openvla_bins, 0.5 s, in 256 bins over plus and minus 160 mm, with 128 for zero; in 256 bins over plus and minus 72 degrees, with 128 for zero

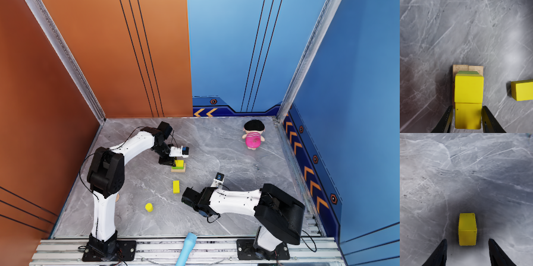R 74 282 860, 26 4 96, 92 29 -26, 53. L -133 150 968, 35 60 71, -3 77 -64, 36. Camera 899, -1 -65 -76

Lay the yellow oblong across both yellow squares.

128 128 128 128 128 128 149 129 111 112 134 130 126 149
